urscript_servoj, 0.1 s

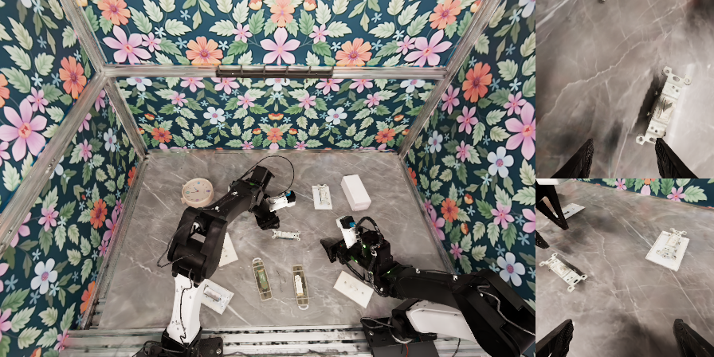R joints 24 70 8 33 -1 1, 281 -173 78, 79 37 -48, 42 -91 -1, 91. L joints -31 121 90 -41 23 45, 374 18 62, 5 -46 -89, -98 -19 4, 57. Camera -108 106 923, 61 -8 -79, -11 -99 2
servoj([0.4270, 1.2253, 0.1471, 0.5774, -0.0162, 0.0143]) # right
rq_move(2) # right
servoj([-0.5362, 2.1179, 1.5718, -0.7106, 0.4076, 0.7772]) # left
rq_move(98) # left

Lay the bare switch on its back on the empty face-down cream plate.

rq_move(1) # right
servoj([-0.5840, 2.0857, 1.5733, -0.7536, 0.5090, 0.9469]) # left
